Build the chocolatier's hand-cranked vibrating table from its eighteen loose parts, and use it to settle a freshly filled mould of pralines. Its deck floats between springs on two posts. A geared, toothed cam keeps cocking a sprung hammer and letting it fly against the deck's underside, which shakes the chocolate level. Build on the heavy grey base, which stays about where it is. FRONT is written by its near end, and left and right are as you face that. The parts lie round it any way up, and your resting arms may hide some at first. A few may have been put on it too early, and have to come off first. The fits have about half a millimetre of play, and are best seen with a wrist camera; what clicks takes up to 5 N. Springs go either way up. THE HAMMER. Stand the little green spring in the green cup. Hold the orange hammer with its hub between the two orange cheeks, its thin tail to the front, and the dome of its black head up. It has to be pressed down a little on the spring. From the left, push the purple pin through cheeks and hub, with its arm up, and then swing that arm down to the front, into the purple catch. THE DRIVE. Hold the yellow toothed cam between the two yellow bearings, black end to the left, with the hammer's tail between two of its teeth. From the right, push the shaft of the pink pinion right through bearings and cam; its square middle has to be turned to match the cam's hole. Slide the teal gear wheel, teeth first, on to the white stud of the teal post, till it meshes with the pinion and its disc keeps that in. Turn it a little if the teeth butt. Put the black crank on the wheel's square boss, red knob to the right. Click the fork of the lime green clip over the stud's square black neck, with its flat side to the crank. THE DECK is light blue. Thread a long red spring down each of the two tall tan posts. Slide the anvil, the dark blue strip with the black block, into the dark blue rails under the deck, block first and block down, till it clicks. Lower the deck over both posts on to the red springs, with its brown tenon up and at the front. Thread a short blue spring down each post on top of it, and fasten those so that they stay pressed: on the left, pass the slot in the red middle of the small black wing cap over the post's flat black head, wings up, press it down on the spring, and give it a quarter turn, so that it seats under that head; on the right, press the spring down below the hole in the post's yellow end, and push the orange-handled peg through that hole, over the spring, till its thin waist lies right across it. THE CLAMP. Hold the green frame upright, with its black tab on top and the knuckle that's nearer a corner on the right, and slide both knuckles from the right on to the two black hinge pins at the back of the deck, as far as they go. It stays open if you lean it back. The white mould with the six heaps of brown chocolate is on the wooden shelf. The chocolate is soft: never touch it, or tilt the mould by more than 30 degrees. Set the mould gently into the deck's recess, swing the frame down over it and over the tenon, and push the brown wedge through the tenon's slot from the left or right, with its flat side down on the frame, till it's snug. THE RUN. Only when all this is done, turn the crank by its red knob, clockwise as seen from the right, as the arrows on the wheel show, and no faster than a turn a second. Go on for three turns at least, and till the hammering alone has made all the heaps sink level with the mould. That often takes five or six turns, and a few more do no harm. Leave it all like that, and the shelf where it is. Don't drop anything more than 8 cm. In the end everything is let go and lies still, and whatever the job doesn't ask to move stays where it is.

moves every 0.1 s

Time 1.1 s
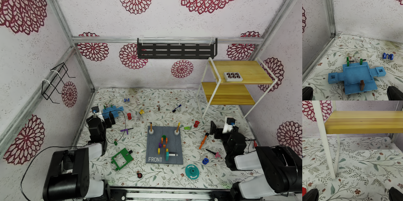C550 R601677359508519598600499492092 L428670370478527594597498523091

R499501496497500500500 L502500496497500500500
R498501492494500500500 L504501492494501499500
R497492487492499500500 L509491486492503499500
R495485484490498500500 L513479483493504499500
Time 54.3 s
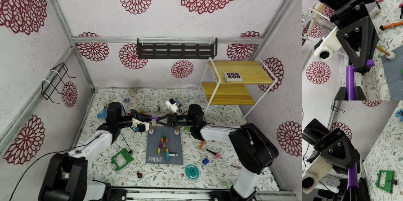C550 R507652346400503499502592538009 L501651350593522530500581441010

R500500499500500500512
R500500500500500500509
hold
L500498501
L500498501
R508500501 L500498501
R516500502 L500498501
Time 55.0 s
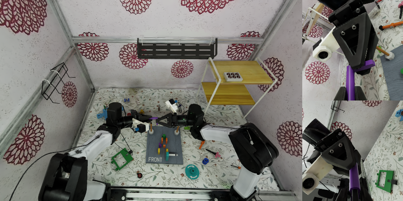C550 R508652346400503499502592538020 L502651350593522530500581441010

R514500500 L500498500
R518500499 L500498500
R517501495 L500498500
R517500494
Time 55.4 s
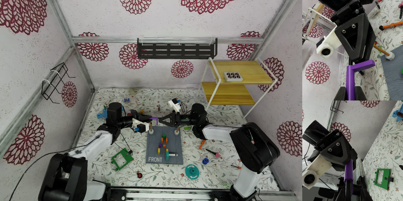C550 R512653348400503499502593537020 L502651350593522530500581441010

R516496494
R515494494
R514495493
R513495493
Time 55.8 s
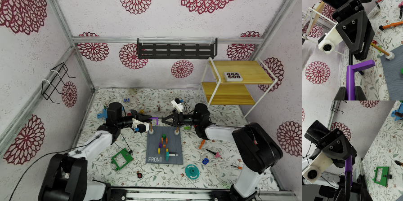C550 R516653348400503499502593537020 L502651350593522530500581441010

R513495493
R511495494
R508495494
R505495494
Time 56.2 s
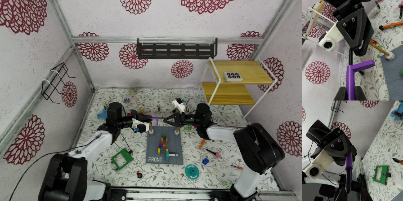C550 R517653348400503499502593537020 L502651350593522530500581441010

R504496493
R504496494
R504496495
R503497498
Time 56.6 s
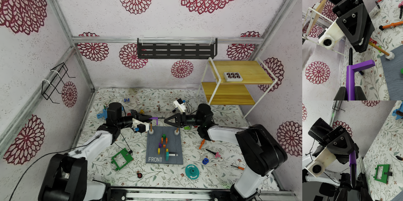C550 R518652346400502498502593538020 L502651350593522530500581441010

hold
hold
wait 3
R505508501496504495509 L497493500497498500491
R511516502491507490509 L494488499493496501491
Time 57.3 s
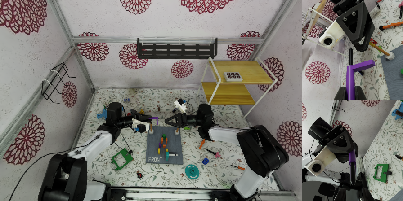C550 R519652346400503498502592538024 L502651350593522530500581441010

R519521502488510485505 L490482497490493502491
R524526504487512482500 L487482495487490502491
R528532503486513478500 L483492493483486503491
R530538501484513476500 L480502492479483503491
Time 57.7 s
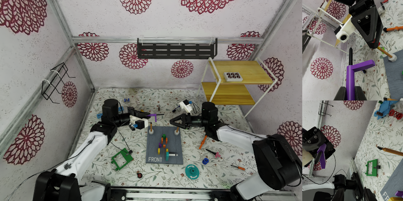C550 R527655346402518509520593529028 L499641347590525536504577437010

R531539500484513475500 L479508491477481503491
R532535499484513475500 L478510492476480503491
R532530500486512476500 L478510493478480502491
R533527499486512476500 L479510494479481502491
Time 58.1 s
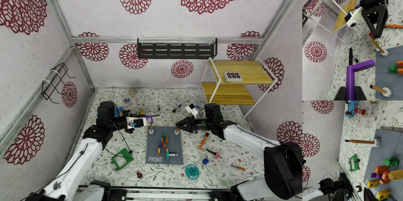C550 R535663346409538517541590514028 L494640344584533544512567427010

R533527498487512476500 L482514495482484501491
R534526497486512476500 L484517497485486501491
R534524497487512476500 L488519499489490500491
R534522498488512477500 L492522499491493500491
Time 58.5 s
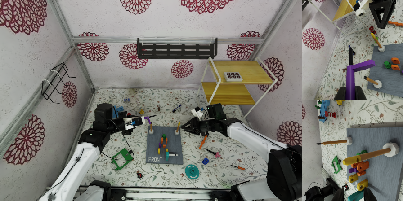C550 R546671346424561522562578496028 L490641342578538550521558422010

R535521498488512477500 L494523499492495500491
R535520498488512477500 L495519500494496500491
R536519499488512477500 L496513501496497500491
R536520499488512477500 L496511502497497501491
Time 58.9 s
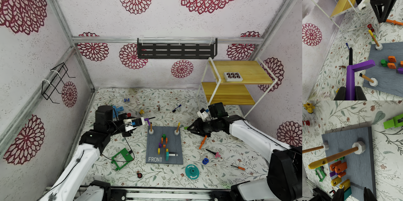C550 R556676346441577524575564482028 L490644341577540550523555420010

R536522498487513476500 L497510502497498501491
R537524497486513476500 L497510502497498501491
R537526497485514476500 L497510501497498501491
R538526497484515477500 L498508501
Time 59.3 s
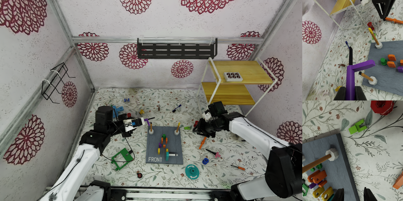C550 R565682346460589522584545469028 L489645341576541550524554420010

R538525496484515477500 L499505501
R538523496485515477500 L500502501
R529516495488512482500 L500502501
R527514495489511483500
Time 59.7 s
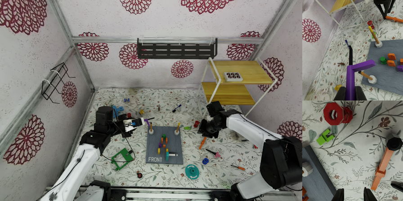C550 R573687346478596516586527456028 L489646342575542551524554419010

R525513495489511485500
R524513496489510485500
R520512495490509488500
R518510495491508489500
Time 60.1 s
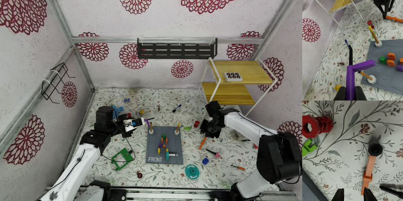C550 R578690346489599512585516449028 L489646342575542551524553419010

R516509495492508490500
R515508496492507490500
R515509495492507490500
R514508495492507491500
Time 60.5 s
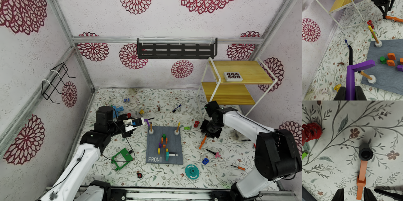C550 R581692346495599510583509445028 L489646342575542551524553419010

R512508495492507492500
R511508496492506494500
R509506496493505495500
R508505495494504495500
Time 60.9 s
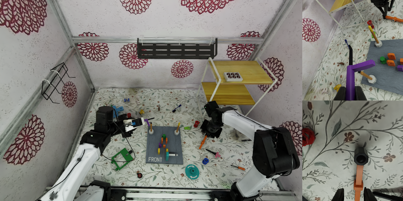C550 R582693347498600508582506443028 L489646342575542551524553419010

R507503494494504495500
R506503494494503496500
R505503494494503496500
R505503494494503496500
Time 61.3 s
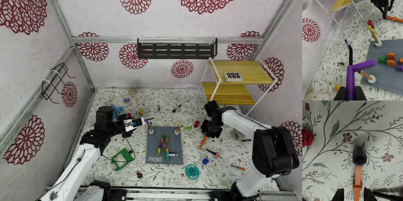C550 R583693347499600506581505442028 L489646342575542550524553419010

R505503494495503496500
R504502495496502497500
R502501497
hold
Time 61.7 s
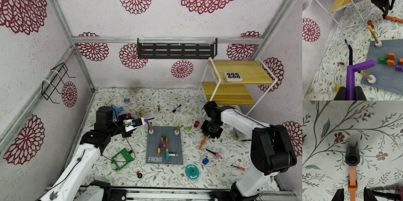C550 R584694346502600502580500440028 L489646342575542550524553419010

hold
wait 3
R498505503502499501500
R496510505503499500500
R496516506504499500500
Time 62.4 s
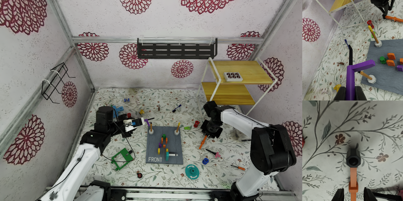C550 R584694346502600503580500440028 L489646342575542550524553419010

R497521503
R498520500
R498517500
R498514500
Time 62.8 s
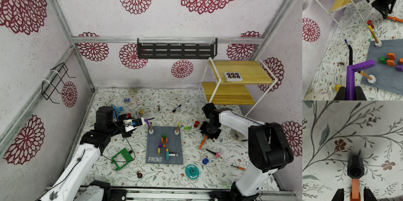C550 R584699347502600505580501439028 L489646342575542550524553419010

R499514499
R499514498
R500514496499500500500
R501513495
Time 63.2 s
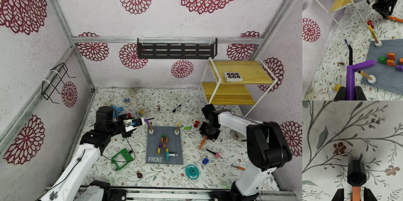C550 R584702347502600505579501439028 L489646342575542550524553419010

R501511494
R501509495
R500507496
R500506497
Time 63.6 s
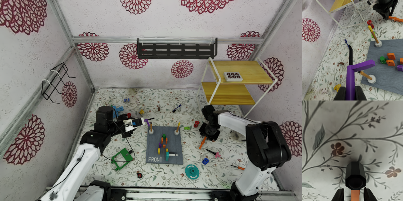C550 R584703347502600505579501439028 L489646342575542550524553419010

R500506496
R500506496
R500505496
R500502499
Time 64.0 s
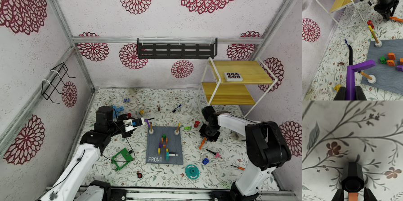C550 R584704346503600504579500439028 L489646342575542550524553419010

hold
hold
hold
hold
hold
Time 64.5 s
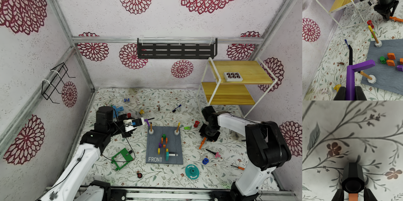C550 R584704346502600504579501439028 L489646342575542550524553419010

R500500499499500500472
R500500499499500500472
R499500499499500500491
R500500499499500500491
R500500499499500500491
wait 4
R500494496498499500491 L499509487495504497491
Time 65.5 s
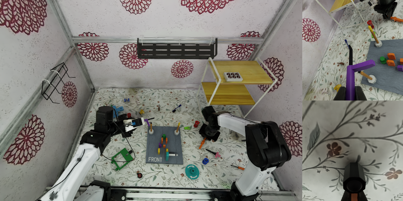C550 R584704346503600504579501439010 L489646342576542550524553419010

R500489492496499500491 L497518475489508495491
R499488492496499500491 L497520473489508495491
R495478492498498500491 L497530467486510494491
R491470493500497500491 L496536463484511494491
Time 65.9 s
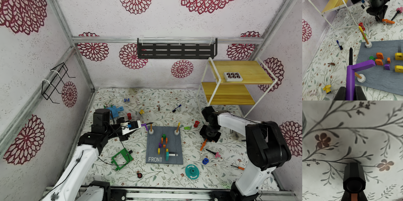C550 R584703343504600498580496440010 L486650336580543542522544413010

R490468494501497501491 L495533467485509494491
R486460491502496501491 L498535472485510494491
R482456487502496501491 L501537477484511494491
R481458485502495501491 L502537481485510495491
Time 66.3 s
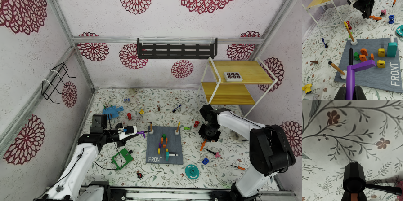C550 R580695339504600497583495444010 L484659332585544530517531406010

R479457482502495501491 L505537485485510495491
R480458480502495501491 L508535489487510494491
R479458479502496501491 L509535493487510494491
R476457480503495502491 L512535498486510494491
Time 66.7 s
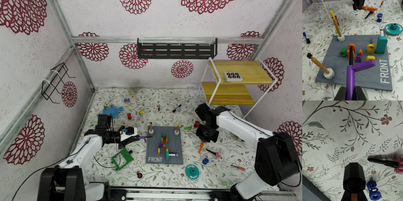C550 R574686334505600497586495449010 L485669331588544518511518402010

R474457481503495502491 L515532504487510494491
R475461483503495502491 L516526507489509494491
R470466487502494502491 L519522513491509493491
R466471489502493503491 L521521516491508493491
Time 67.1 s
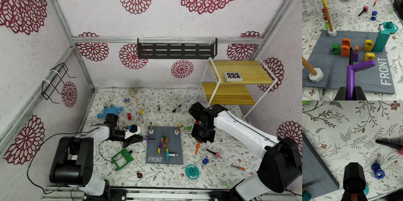C550 R563676330504600500590496457010 L490681335591542503503501400010

R466476492502493503491 L520519516491508494491
R463485495501492503491 L517517511492506495491
R461492498500491502491 L513514506493505495491
R458494501501491502491 L512514503493504496491
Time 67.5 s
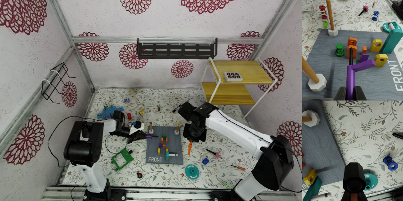C550 R551673329503600501595497467010 L494687342592540496497495400010

R457496506501490503491 L509514499494503497491
R457498510502490503491 L506513496495502498491
R461499513502491503491 L504511493496502498491
R463504516501491503491 L504510493496502498491
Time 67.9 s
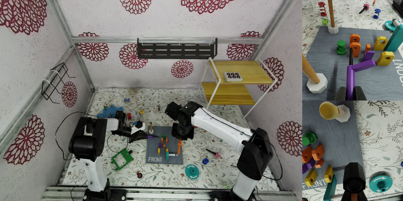C550 R538675333503600501597498476010 L495691343592539494496494400010

R465507521501490503491 L504510492496502498491
R468509522501490503491 L504509492496501498491
R469511523501490503491 L504507491496501498491
R470510522501490503491 L503507490495501498491
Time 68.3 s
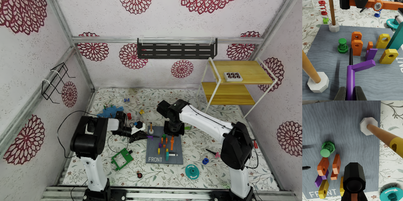C550 R529681340503600500599497484010 L495692344592539495496495400010

R471508522502490503491 L503508487494501498491
R479502514501492503491 L503508486493501499491
R483501510501493503491 L503506486493501499491
R485499508502494503491 L503506486493501499491
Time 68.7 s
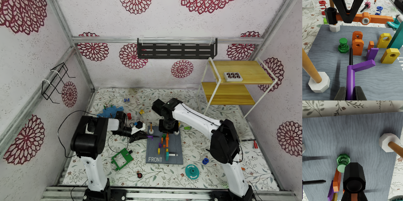C550 R524685346502600501599498490010 L495692344592539495496496400010

R485500509502495503491 L503506486493501499491
R486501508502495503491 L503506485492501499491
R488499506502496503491 L502505487493501499491
R490498505502496503491 L501504491494501499491
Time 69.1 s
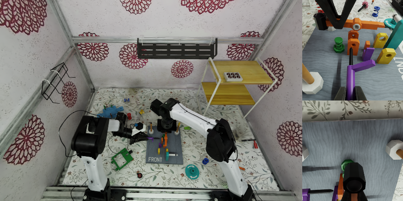C550 R522687347502600500600498492010 L496694342592538493495493400010

R490499505502497504491 L500502495496500499491
R489499505503497504491 L500500497
R490501504502498504491
R491502503502498503491
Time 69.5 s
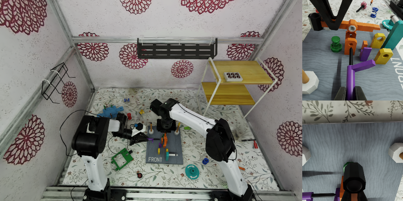C550 R521688348501600501600499493010 L496694341592538491495490401010

R494503501501498502491
R495503499
R496502499
R496501499
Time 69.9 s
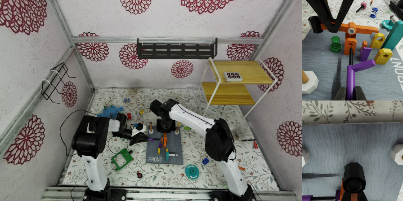C550 R521689348502600501600499493010 L496694341592538491495489401010

R495499499
R495499500501498502491
R495499500
R496499499
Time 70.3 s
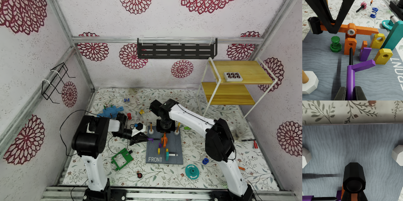C550 R521689348501600502600499493010 L496694341592538491495489401010

R497499499
R498498499
R499497500
R499496501
R500497501
R500497501
R500497501
R500497501
R500497501
R500497501
R500497501
R500497501
R500497501
R500497501
R500497500
R500497500
R500497501
R500497501
R500497500
R502498502
